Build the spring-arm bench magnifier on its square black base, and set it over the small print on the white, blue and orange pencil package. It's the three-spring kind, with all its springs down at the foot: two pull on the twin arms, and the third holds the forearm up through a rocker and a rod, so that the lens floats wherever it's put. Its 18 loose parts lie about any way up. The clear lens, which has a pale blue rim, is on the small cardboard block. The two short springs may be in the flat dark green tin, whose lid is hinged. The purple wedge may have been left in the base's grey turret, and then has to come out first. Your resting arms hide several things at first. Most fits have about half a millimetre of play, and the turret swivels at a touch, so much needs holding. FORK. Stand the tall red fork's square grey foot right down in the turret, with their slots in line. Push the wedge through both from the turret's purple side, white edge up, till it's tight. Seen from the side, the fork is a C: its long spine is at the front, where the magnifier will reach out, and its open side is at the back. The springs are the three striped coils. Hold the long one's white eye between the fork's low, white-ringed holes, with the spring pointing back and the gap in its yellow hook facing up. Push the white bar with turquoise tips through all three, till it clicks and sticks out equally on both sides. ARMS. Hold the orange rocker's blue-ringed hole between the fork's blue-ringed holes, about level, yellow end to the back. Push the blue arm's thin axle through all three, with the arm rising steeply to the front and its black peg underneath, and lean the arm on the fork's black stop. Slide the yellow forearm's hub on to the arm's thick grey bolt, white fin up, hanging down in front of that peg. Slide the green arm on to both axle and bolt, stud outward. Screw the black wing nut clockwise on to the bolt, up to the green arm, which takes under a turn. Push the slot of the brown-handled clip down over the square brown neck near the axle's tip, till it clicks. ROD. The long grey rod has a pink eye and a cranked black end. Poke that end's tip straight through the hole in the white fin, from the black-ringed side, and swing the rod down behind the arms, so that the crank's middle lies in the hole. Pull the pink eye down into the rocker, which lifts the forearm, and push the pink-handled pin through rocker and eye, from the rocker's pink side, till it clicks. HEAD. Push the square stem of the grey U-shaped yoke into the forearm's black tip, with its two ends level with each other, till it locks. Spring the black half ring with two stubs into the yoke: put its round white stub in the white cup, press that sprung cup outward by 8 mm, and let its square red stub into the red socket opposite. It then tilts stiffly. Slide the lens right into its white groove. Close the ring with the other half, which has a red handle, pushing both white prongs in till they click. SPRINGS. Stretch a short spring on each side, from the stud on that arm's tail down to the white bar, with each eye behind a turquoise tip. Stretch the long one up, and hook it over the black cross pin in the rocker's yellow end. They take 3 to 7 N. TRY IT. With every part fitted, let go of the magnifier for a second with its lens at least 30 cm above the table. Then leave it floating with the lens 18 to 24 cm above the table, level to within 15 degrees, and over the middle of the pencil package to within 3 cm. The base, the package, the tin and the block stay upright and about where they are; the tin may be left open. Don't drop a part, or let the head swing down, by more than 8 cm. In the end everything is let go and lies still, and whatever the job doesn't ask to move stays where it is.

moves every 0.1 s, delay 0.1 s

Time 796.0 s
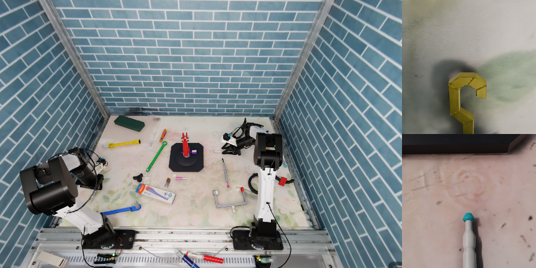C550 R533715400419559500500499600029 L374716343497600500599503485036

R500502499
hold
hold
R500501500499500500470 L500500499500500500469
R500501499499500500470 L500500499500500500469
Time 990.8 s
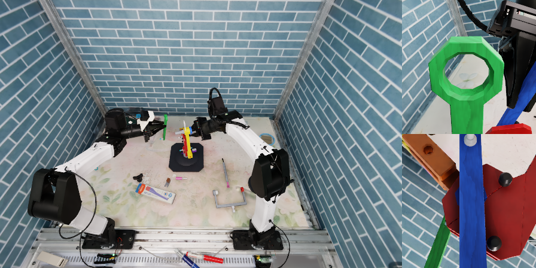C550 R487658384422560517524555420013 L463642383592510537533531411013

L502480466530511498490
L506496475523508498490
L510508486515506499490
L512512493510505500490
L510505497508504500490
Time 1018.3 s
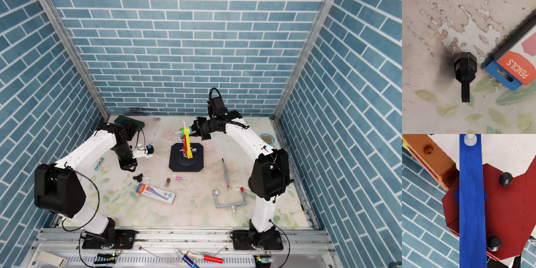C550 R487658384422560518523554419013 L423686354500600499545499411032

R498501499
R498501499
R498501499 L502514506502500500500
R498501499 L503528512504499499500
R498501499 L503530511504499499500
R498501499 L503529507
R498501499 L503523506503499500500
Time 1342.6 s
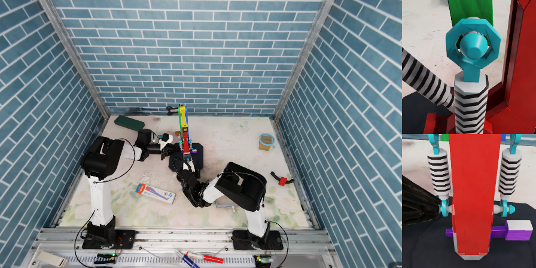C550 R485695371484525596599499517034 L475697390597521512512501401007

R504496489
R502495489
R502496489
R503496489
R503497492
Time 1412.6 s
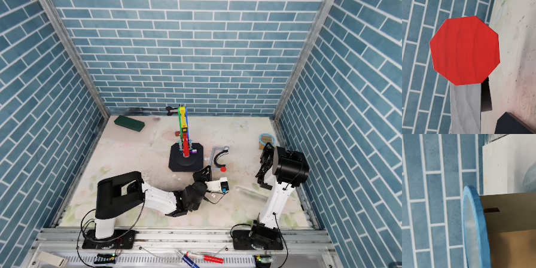C550 R595698399524514596498599486033 L512683355538513591522595477012

R500500514504499501500
R500498512504499501500
R500497510504500501500
R499496507504500501500
R499496507503500501500
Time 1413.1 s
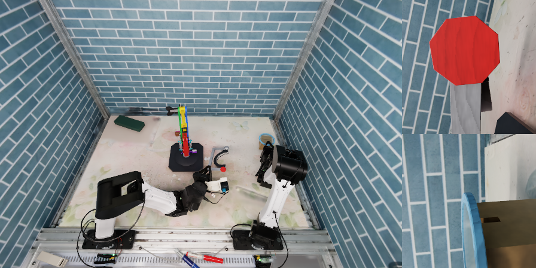C550 R596699401524513596498599487033 L512683355538513591522595477012

R500496506503500501500
R500496506503500501500
R499497505
R499499503
R498499502
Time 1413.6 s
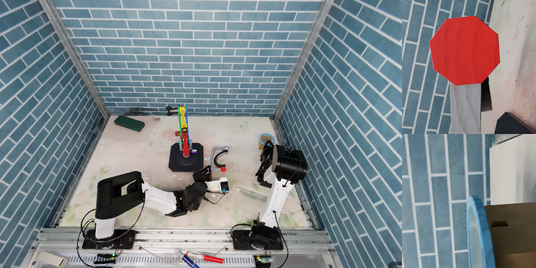C550 R596698403524511597497599490033 L512683355538513591522595477012

hold
hold
hold
hold
hold
R501500500500500500467
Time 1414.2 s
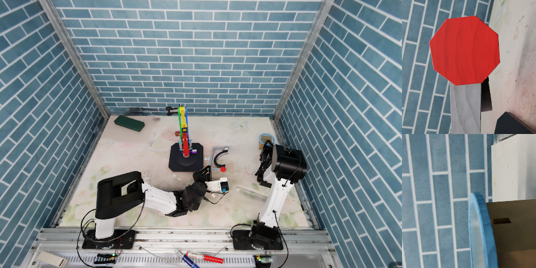C550 R595698403523510597497599490033 L512683355538513591522595477012

R501500500500500500467
R501500500500500500486
hold
hold
hold
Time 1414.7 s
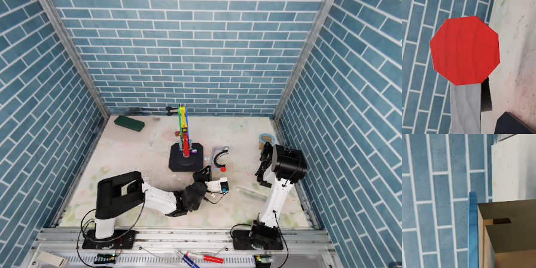C550 R595698403523510597497599490004 L512683355538514591521595477012

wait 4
R500494500
R500487500
R500477499
R500466499
R498474500494497497496
R495492501487493495496
R494504502483491493496
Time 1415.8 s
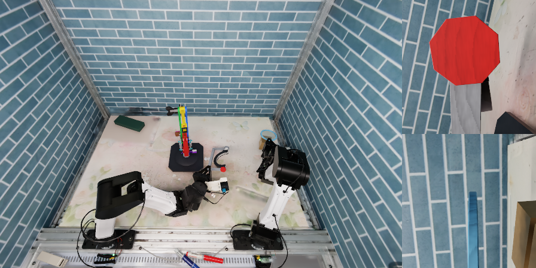C550 R595690404523510597498599490005 L512683355538514591521595477012

R494507502483490493496
R494500499485490492496
R493493498487489492496
R491488496487487491496
R490486494487486491496
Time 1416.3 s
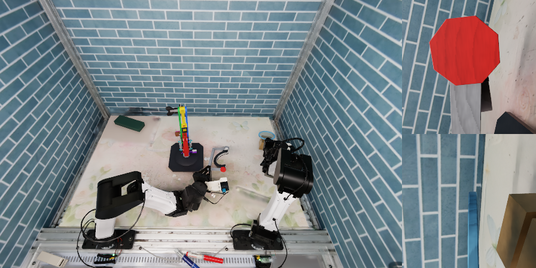C550 R594690405514526596507596473005 L512683355538514591521595477012

R488485490486485491496
R485484486485484492496
R482481480485482492496
R480478476486480492496
R477481473487479492496
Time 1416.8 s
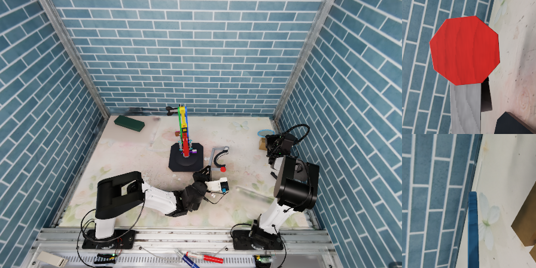C550 R591682403502538592522590463005 L512683355538514591521595477012

R474485471487477493496
R470499470486476495496
R467510468484475497496
R466515467485475499496
R466514467486476501496
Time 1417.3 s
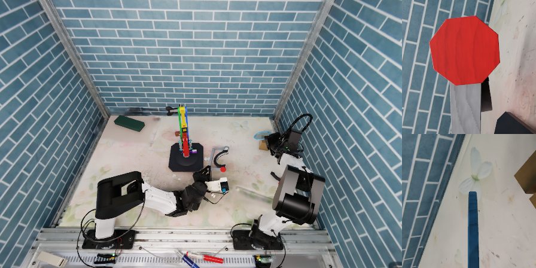C550 R584679395483551584539582458005 L512683355538514591521595477012

R470509470489479501496
R474502473492482502496
R477499477495485503496
R480496479496487503496
R482494482497489503496
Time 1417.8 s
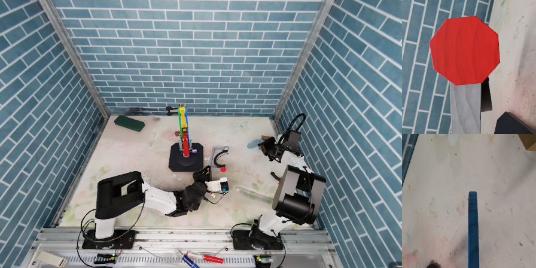C550 R576684388467561572547577456005 L512683355538514591521595477012

R484492483498490503496
R485492484499491504496
R485492484498491504496
R486492485498492504496
R488491487499493503496
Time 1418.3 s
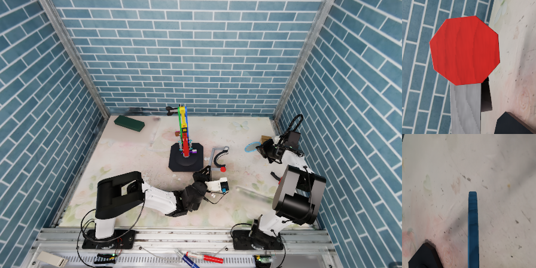C550 R573685384461563567549576457005 L512683355538514591521595477012

R489491489500495503496
R491491491500496503496
R491491491500497503496
R491491491500497503496
R492491492500497503496
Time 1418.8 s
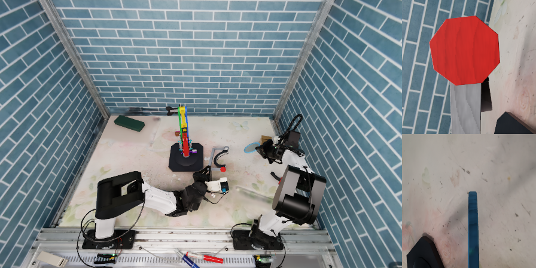C550 R572685383459564565550575458005 L512683355538514591521595477012

R493492493501497503496
R495496495500498502496
R497499497
hold
hold
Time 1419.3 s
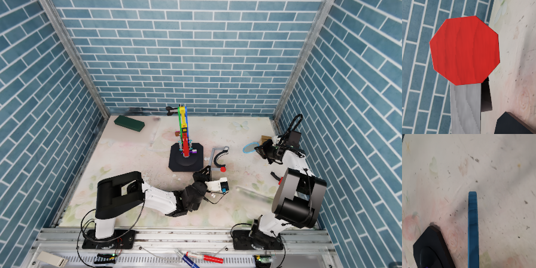C550 R570683381456562565549577459005 L512683355538514591521595477012

hold
hold
R491500490498493503496
R480499479496486505496
R475495472495483507496
R473493470495482509496
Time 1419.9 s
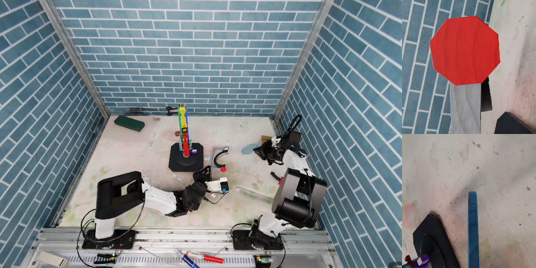C550 R568682379450562560550577461005 L512683355538514591521595477012

R475492471496484509496
R477491473496486509496
R480491477497488509496
R482490480498490508496
R484490482498491508496
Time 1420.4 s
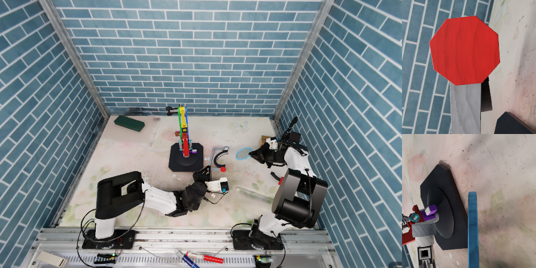C550 R560679370436559548550581468005 L512683355538514591521595477012

R486491483498492508496
R487491484498493508496
R487491484497494508496
R487491485497494508496
R487490485497494509496
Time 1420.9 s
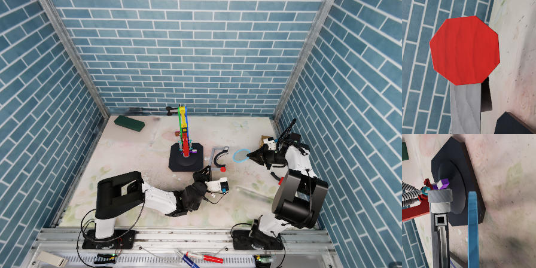C550 R556676366428555543547584472005 L512683355538514591521595477012

R488489487498495509496
R489490489498496509496
R487492491498497508496
R485494492498497508496
R484496493498498507496
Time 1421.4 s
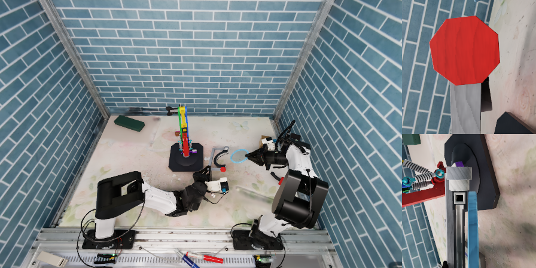C550 R553672363423550540544587476005 L512683355538514591521595477012

R484499493497498506496
R484504493495498506496
R486507494495499505496
R488509495494500505496
R488509496495500504496
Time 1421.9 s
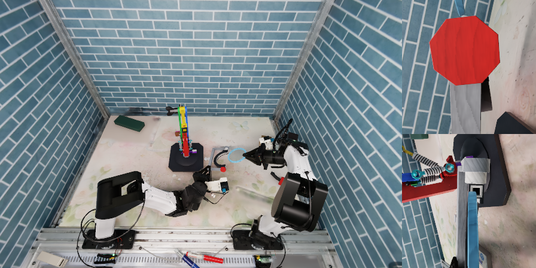C550 R550670363421548539543588478005 L512683355538514591521595477012

R488508495495500504496
R488509494495499504496
R490508494495500504496
R493508494495500504496
R494507494495500504496
